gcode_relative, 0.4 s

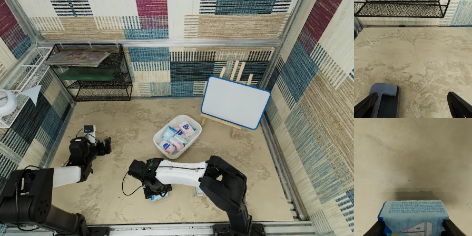R 169 20 36, 9 5 -100, 31 -95 -2, 63. L 399 310 92, 89 0 -45, -1 -100 -1, 93. Camera -107 -63 886, 62 -1 -78, -2 -100 -1

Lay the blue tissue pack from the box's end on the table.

T1 G91 G1 X-0.4 Y0.1 Z-1.3 A-0.6 B0.3 C0.4 S21.5
